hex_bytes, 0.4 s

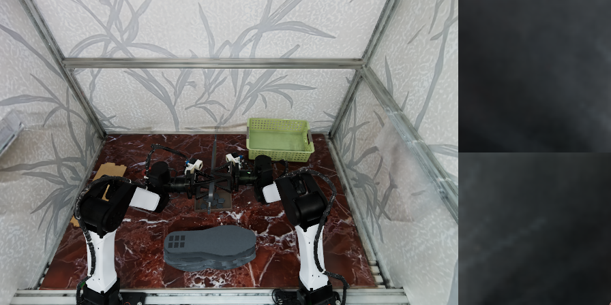R -53 750 510, -100 0 1, 0 100 -2, 65. L -63 749 478, 100 0 0, 0 -100 1, 65. Camera 888, 0 76 64, 100 0 0

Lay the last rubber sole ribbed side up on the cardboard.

7F58008008037FE7E01A780E80C8018028007DDBE1
